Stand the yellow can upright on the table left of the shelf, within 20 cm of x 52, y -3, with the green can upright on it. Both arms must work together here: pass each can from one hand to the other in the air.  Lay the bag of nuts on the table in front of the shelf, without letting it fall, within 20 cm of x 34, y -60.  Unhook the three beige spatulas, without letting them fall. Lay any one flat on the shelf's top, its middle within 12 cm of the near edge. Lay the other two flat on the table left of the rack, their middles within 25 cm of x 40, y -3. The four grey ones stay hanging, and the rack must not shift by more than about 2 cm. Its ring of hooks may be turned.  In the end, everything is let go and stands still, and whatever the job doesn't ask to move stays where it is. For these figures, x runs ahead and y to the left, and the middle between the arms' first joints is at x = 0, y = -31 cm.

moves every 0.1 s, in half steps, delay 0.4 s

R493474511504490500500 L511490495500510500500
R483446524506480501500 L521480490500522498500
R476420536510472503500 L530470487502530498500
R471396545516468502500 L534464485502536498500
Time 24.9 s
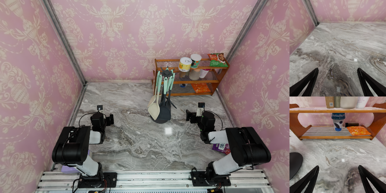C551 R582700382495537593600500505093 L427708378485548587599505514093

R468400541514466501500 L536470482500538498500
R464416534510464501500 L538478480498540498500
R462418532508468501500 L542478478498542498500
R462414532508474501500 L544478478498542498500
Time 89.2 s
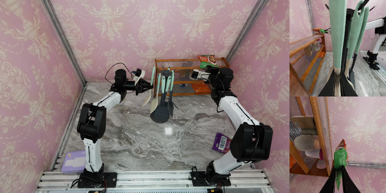C551 R593635417502508600500400508015 L511649389600501497497496400011

L504498496
L502498496
hold
hold
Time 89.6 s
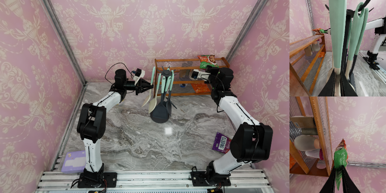C551 R593635417502508600500400508015 L511649389600501497497496400011

hold
hold
hold
R505494472498492500490 L479504506498490502490
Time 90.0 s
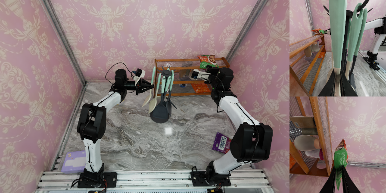C551 R593635417502508600500400508015 L511648389600501497497497400011

R510486443496484500490 L459506510498480504490
R511478417496476500490 L440512514497470506490
R504462426500480500490 L446520517495474506490
R490478427500480500490 L452538519493472511490
R481516428494480501490 L460556518488472517490
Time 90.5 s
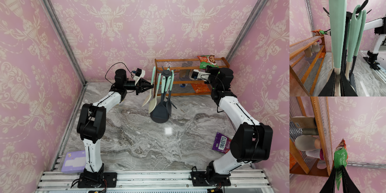C551 R593636416501510600500400510014 L511647389600501498498498400011

R484550422486480501490 L459566512484470522490
R489562432484486500490 L457566510485468525490
R488562444488492501490 L455568507485468527490
R481568452488494501490 L457572506485470529490
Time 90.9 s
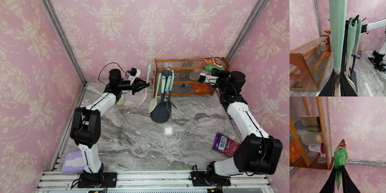C551 R597633405495510599499400510014 L504645389599502510510501400011

R486548464492496499490 L465568506486478523490
R487540470496498500490 L463570506485478525490
R489540473498502498490 L459574504485478527490
R489556469496504498490 L454576499485476529490
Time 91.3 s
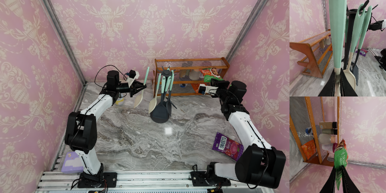C551 R596645395490519598499402519014 L500649389596513524524501403011

R490538479 L462564498486482523490
R492534483500504498490 L458568498485486525490
R492534483502506498490 L454574497487488529490
R490550479500508498490 L446578494486488535490
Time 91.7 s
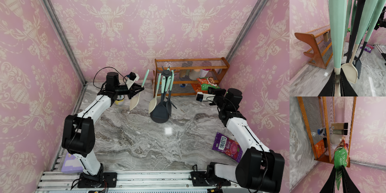C551 R595657390491527596500404527014 L496654390591524534534501406011

R492534483500506498490 L456562493489490527490
R495532487502508498490 L457558491489494529490
R495534489504508498490 L455558491489498531490
R491558485500510500490 L447562490488500535490
